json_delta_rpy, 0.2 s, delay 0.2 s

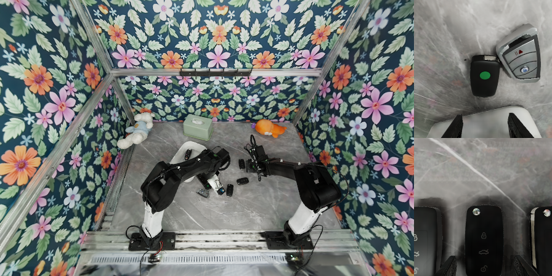R 372 -208 18, 49 0 -87, 1 -100 1, 54. L 273 69 64, 15 15 -98, -63 78 2, 48. Camera -122 67 896, 63 -1 -78, -1 -100 0

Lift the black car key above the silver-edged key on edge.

{"right": {"grip": 0.59}}
